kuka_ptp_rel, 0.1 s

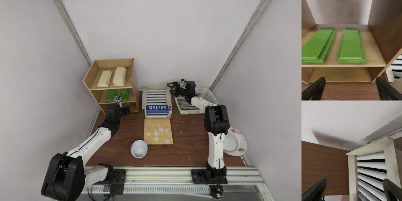R joints 7 131 99 15 -41 59, 610 -120 183, 63 74 -23, 11 -38 -92, 90. L joints -13 75 42 12 -15 -5, 413 259 203, 93 6 -36, 6 -100 0, 90. Camera -42 39 795, 64 1 -77, 0 -100 -1

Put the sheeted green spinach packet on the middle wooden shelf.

END
